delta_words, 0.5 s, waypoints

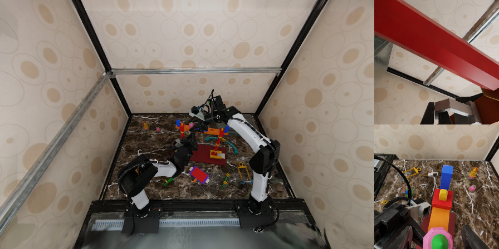R 24 595 494, -88 48 -1, -1 0 100, 55. L 37 666 486, 31 -6 95, -49 -86 11, 4. Camera 897, 0 76 65, 100 0 0

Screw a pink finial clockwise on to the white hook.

R left 1 up 7 near 4 ccw 2 tipleft 2 open 1 L tipaway 0 close 4
